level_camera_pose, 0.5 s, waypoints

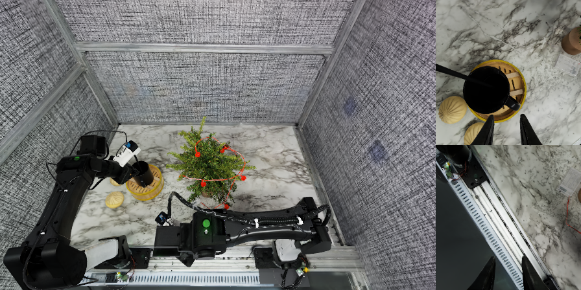R -89 645 145, -29 94 18, 53 1 85, 29. L -330 655 407, 32 83 46, 82 1 -58, 29. Camera 860, 1 77 64, 100 -1 0
R478661286471594518553501585029 L418664352532583546582501442029

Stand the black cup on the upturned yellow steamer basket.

L417664351532584544582499442030
